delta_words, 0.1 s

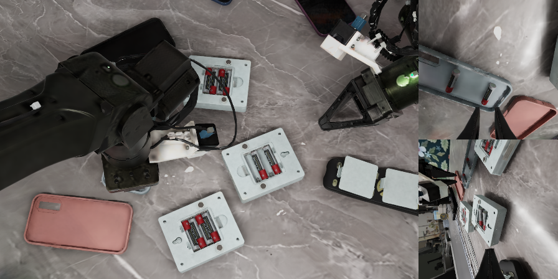R 147 652 270, -81 53 -26, 44 83 33, 0. L -130 669 216, -10 99 7, 19 8 -98, 20. Camera 723, -3 94 35, 100 3 0

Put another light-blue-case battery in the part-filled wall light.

R right 0 L right 4 down 7 away 3 tipnear 1 cw 11 tipright 3 open 1
